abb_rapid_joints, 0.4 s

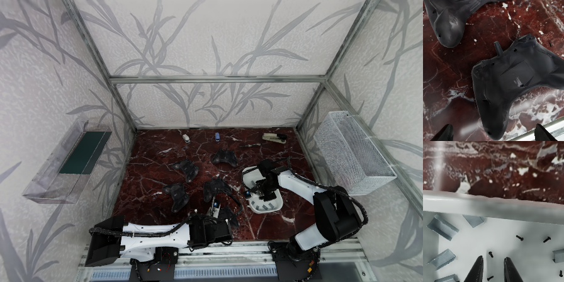R joints 19 93 51 -46 -6 -86, 245 -198 32, 1 12 -99, 97 25 4, 19. L joints -82 76 46 -45 -25 -56, 105 59 91, 45 -17 -88, -38 -92 -1, 76. Camera -82 64 912, 62 -2 -79, -2 -100 0
T_ROB_R: MoveAbsJ [18.9,92.6,51.2,-46.2,-6.0,-85.8], vmax, fine, tool0;
T_ROB_R: g_MoveTo 18.7;
T_ROB_L: MoveAbsJ [-81.5,75.6,45.9,-45.0,-25.3,-55.9], vmax, fine, tool0;
T_ROB_L: g_MoveTo 76.1;

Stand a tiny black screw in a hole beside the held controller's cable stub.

T_ROB_R: MoveAbsJ [19.3,95.8,53.3,-48.0,-7.1,-106.7], vmax, fine, tool0;
T_ROB_R: g_MoveTo 24.3;
T_ROB_L: g_MoveTo 76.5;
